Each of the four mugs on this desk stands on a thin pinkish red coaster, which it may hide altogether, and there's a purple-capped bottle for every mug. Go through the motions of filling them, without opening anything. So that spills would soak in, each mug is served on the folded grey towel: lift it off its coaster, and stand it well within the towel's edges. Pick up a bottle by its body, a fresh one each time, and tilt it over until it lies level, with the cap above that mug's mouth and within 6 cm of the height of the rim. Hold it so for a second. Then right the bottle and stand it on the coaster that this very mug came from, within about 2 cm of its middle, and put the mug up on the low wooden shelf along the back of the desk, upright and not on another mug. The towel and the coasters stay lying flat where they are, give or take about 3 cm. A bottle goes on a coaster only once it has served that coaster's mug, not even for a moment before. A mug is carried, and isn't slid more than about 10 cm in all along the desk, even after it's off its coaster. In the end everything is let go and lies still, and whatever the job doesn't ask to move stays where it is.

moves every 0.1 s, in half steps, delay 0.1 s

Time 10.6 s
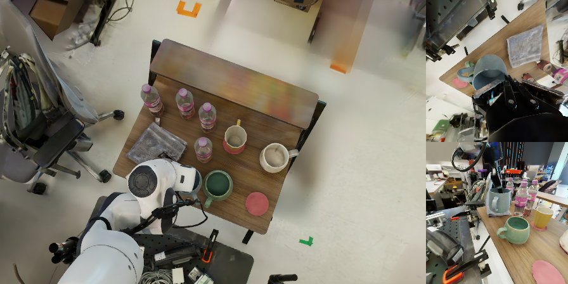C576 R471769294514596524443488582005e445630198

R445518567497496495495
R445522571499496496495
R440524577499496496495
R449522568499496494495
R448526572499496494495
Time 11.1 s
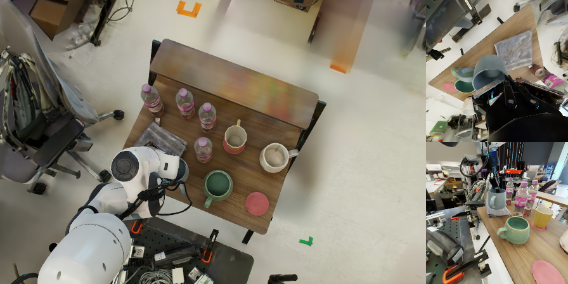C576 R461773302514596523443488582005e441633205

R448530574499496496495
R443532579499496496495
R455526567499496496495
R453532571
R453536571
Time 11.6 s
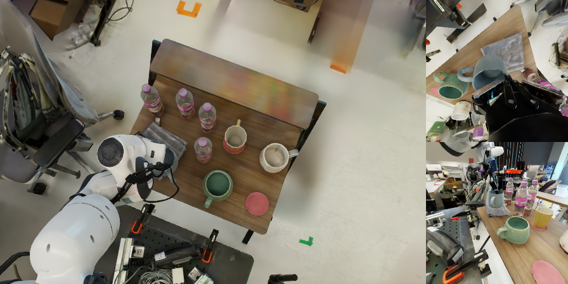C576 R450778312514596524443489581005e436639214

R455534569
R458538566
R463536558
R470532552
R476526542
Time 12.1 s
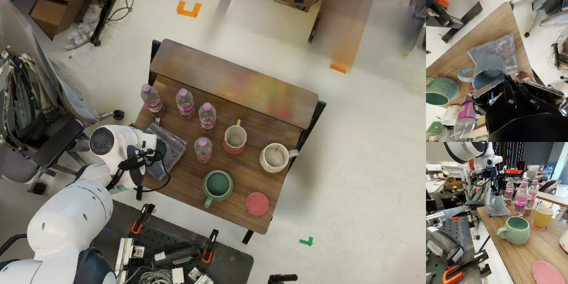C576 R443784321515596524442489581005e433645222

R481524535
R485522528
R488520522
R488520520
R489516518
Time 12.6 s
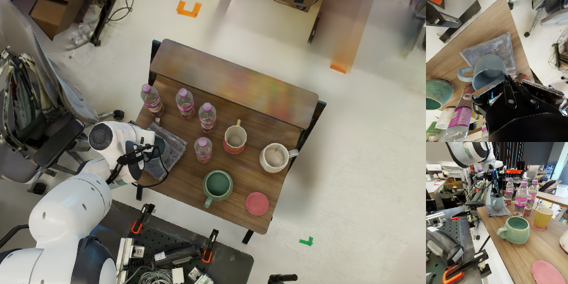C576 R442789324516596523442490581005e431648226

R489516518
R489518516
R489514516
R489510516
R487506518
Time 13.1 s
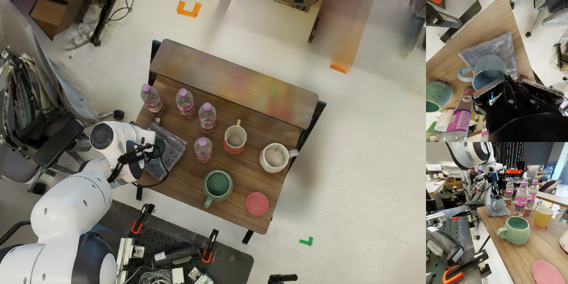C576 R442792324516596522443491581005e431650228

R487502518
R489502516
R494502509
R499502504
hold
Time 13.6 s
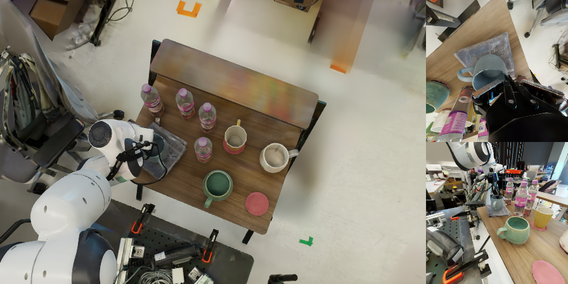C576 R440792326516596523442490581005e430651229

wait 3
R502508498
R502518498
R502518498500500500539
R502514500500500500539
R502508502500500500537
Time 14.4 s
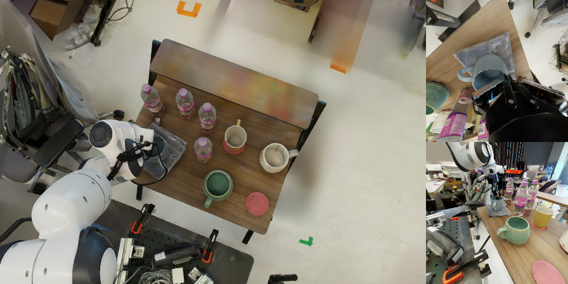C576 R440793326516596523442490581012e430652229

R502506500500500500527
R501488496500500500518
R499472492500500500509
R495450485
R492430478
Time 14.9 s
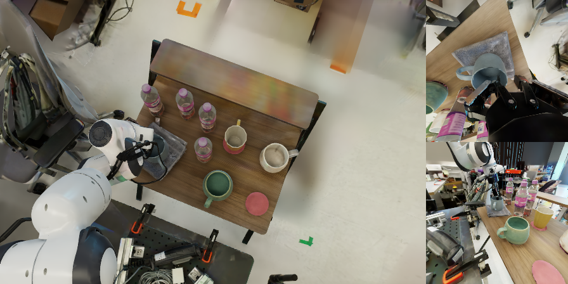C576 R440792327516596524442489581044e430652229

R490422476498498498500
R490422474497496493500
R490426490501490484500
R495430507507482475500
R497438530510480467500
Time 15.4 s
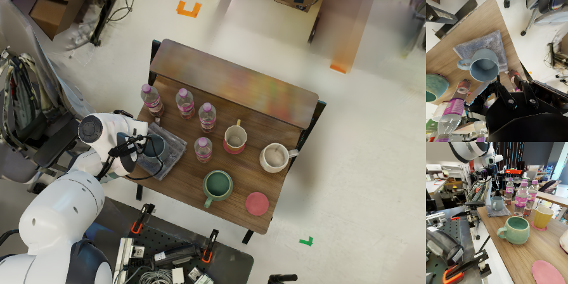C576 R438779331517595527439488578044e429647224

R498448544512480466500
R500460545511484472500
R503476549511486472500
R505490550511488474500
R508498548511488474500
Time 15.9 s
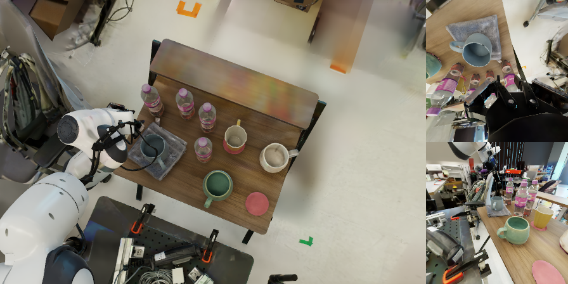C576 R436770337527589537430492571044e423645221

R504504543510490477500
R503508539512490480540
R502510535511492482540
R503510531511492484540
R501510527509492485531
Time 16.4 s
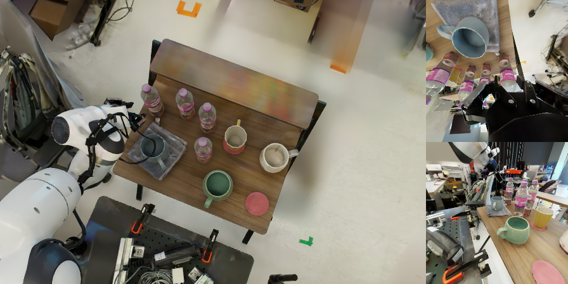C576 R436770345536583544425497566061e416650223

R500508524508492487522
R500510524506494489513
R500508520506496491500
R501506514505496493500
R502504511503496494500
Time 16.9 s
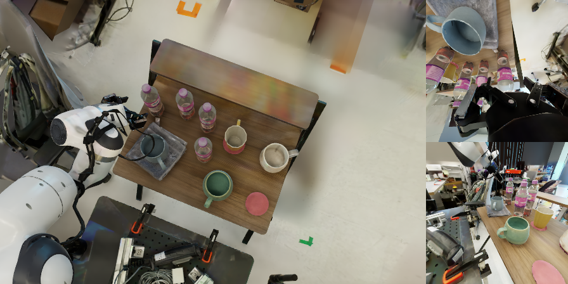C576 R436771348539579547423499564088e412654225

R503502505503496494500
R504502503
R504500503
hold
hold
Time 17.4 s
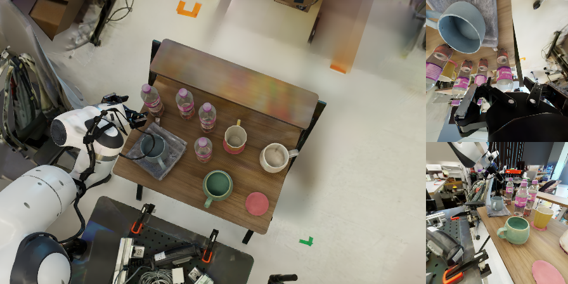C576 R436771349539578549423500563088e411655226

hold
hold
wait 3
R512510512
R522520526
R537536545
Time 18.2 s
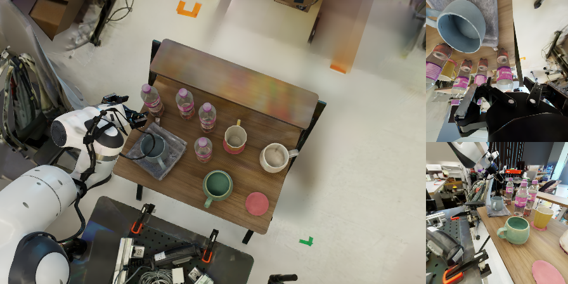C576 R436772349540577549422500563088e410656226

R548548559
R548552561
R540550560
R528540550
R517530540
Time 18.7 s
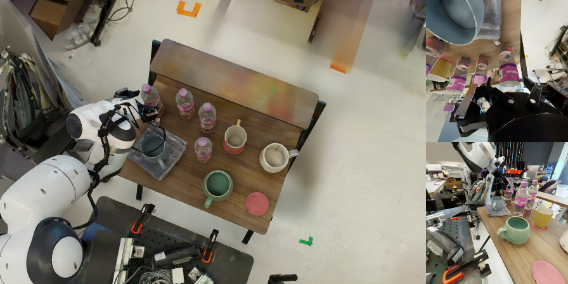C576 R445778357541576550423500564088e413663233

R505520527
R499512518
R496508509495498503500
R497506506495498503500
R499506504495498503500
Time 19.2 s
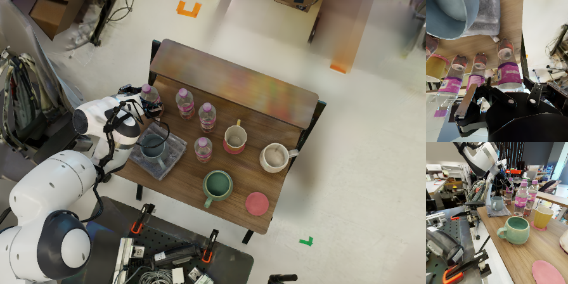C576 R446780361541576550423500564088e415667236

R502508502495498503500
R502506500495498503460
R502504500496498501460
R500500498498500500460
R498498498498500500460
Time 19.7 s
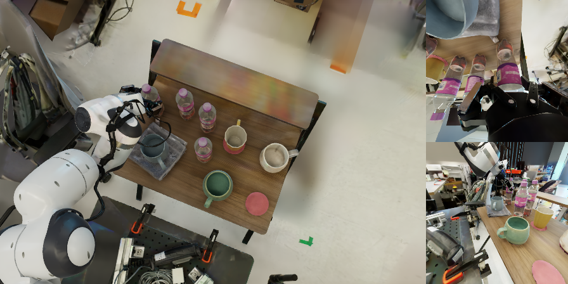C576 R446781362539578549422499563070e416667237

R499498496498500500460
R499498496498500500460
R499498496500502500460
R499498496500502500460
R499498496
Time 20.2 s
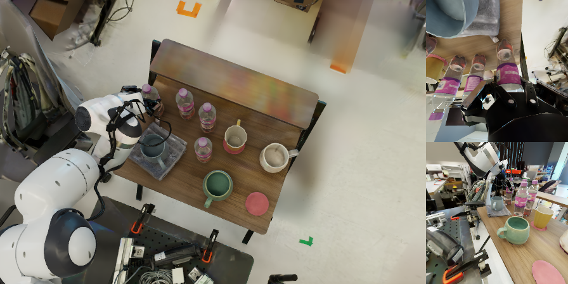C576 R446781362539578549422500563060e417667237

R499498496
R499498496
R499498496
R501486496
R501474496
R497454491498502502490
R496436489497502506490
R490434476489504514490
R488442463484504521490
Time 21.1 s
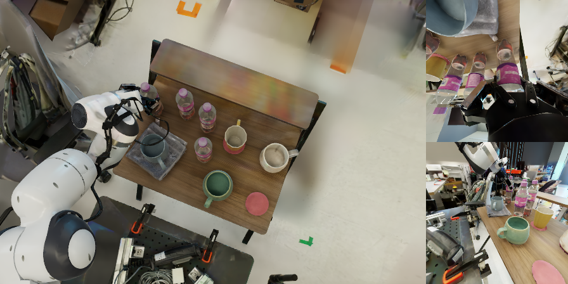C576 R446778362540578548423500564060e417665236

R487456449476508532490
R485468438473508538490
R481478434470510541490
R480484431468510543490
R480492429468512543490
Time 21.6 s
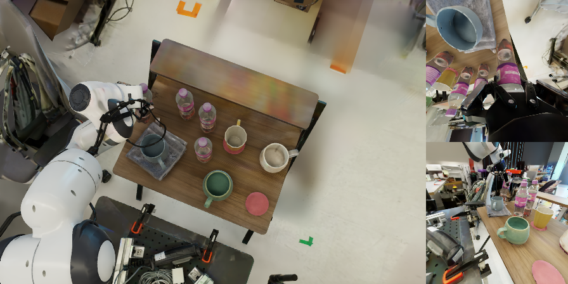C576 R441771354525592531430496571060e429655232

R480498431470512543490
R483502434470514543490
R485504434470516543490
R489506437472516544490
R490506443472516542490
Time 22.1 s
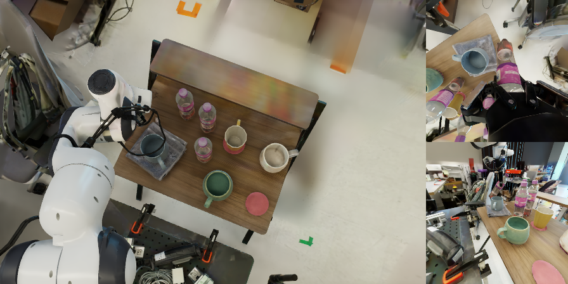C576 R434772340499600508438493578060e439651229

R493508446472518542490
R493508448472518544490
R494510452474518544490
R498514455474518544490
R501518460474518544490
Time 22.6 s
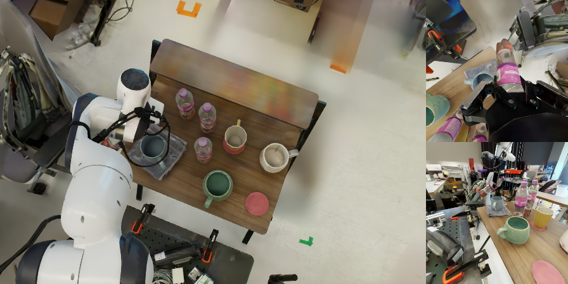C576 R429773328474596491446494584060e446651228

R501524462472520544490
R502524466471520546490
R503526470471520546490
R506526477474518544490
R509526481476518540490
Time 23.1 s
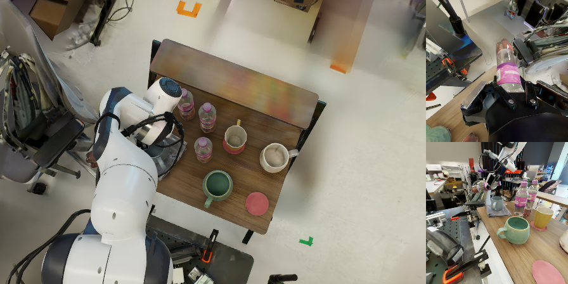C576 R424773315444579476456497590060e455655230

R515524495483514527490
R516528499489512518490
R516528501492510511490
R514526501492510509490
R516526499493510507490
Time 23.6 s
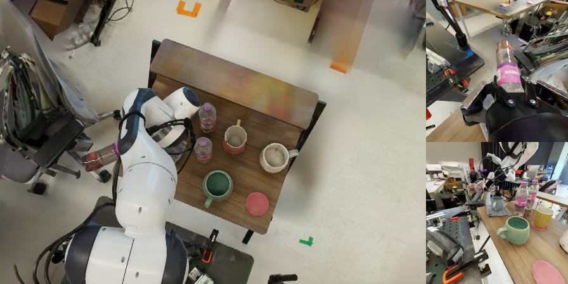C576 R423775310430566472461498592060e461660232

R520526500493510505490
R522528500495508503490
R523530498496508501490
R521532498496508501490
R520528500496508501490
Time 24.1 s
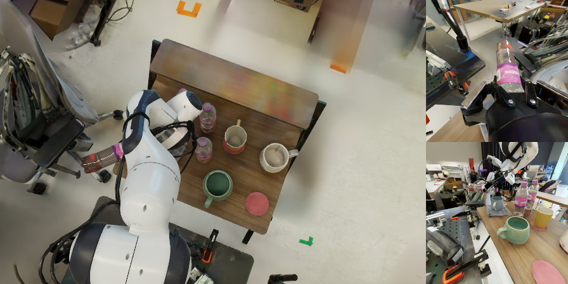C576 R423777309428563471462499592060e462661233

R522524500498508500490
R522522502498508500490
R524520504498508498490
R522520504498508498490
R522520504498508498490
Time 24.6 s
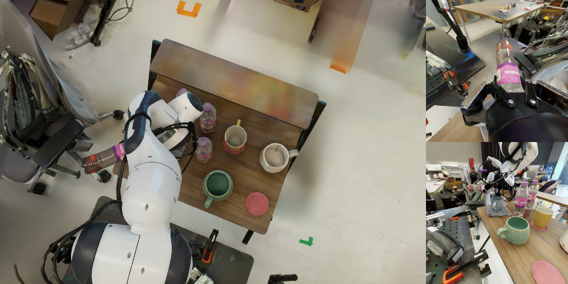C576 R423778308427562471462499592060e463662233

R522518504498508498490
R516516503498506498490
R509512504
R503508505
R499504504
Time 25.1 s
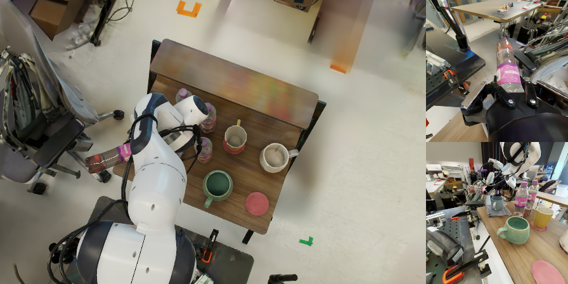C576 R426780308426561472465500594060e464663233

R497500504
hold
hold
hold
hold
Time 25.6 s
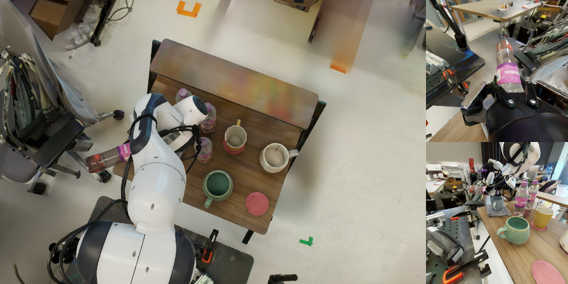C576 R425781308426562473465499594060e464663233

hold
R504496501
R504496501
R502496500
R500496500
